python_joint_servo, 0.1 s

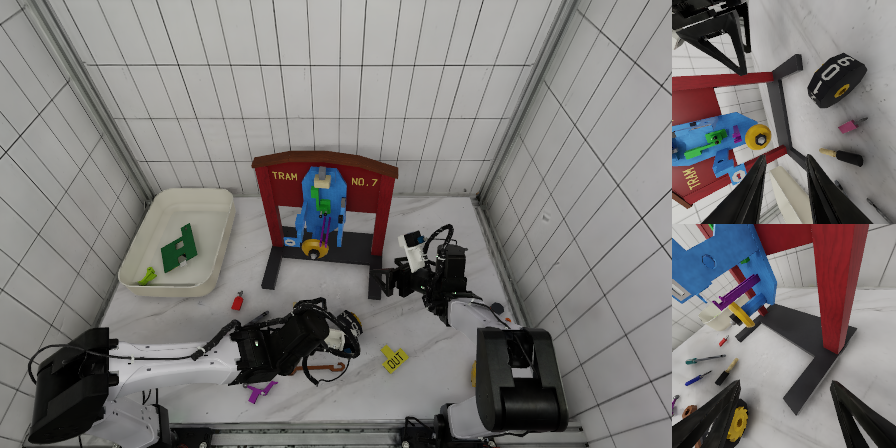R joints -1 85 37 14 -44 -2, 370 -196 126, 61 68 -40, 59 -73 -35, 92. L joints -68 88 51 -4 -37 63, 246 -28 141, 78 -33 -52, -48 21 -85, 41. Camera -120 -62 880, 64 0 -76, 0 -100 0
right.servo_j([-0.018, 1.481, 0.649, 0.251, -0.769, -0.037])
right.gripper.move(0.092)
left.servo_j([-1.188, 1.531, 0.895, -0.071, -0.653, 1.104])
left.gripper.move(0.041)

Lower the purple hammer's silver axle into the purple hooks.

left.servo_j([-1.208, 1.452, 0.935, -0.386, -0.579, 0.940])
left.gripper.move(0.042)
